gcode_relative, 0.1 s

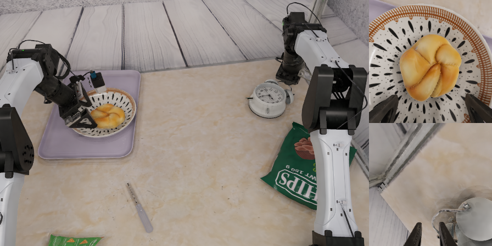R 570 -454 66, 33 -27 -91, -70 57 -43, 25. L 527 178 56, 7 -50 -86, -98 -20 3, 88. Camera -123 0 718, 65 -10 -75, -16 -99 0

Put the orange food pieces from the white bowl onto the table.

T1 G91 G1 X0.0 Y0.0 Z0.0 A0.0 B0.0 C0.0 S24.1
T2 G91 G1 X-1.0 Y0.1 Z-0.7 A0.0 B0.0 C0.0 S88.0
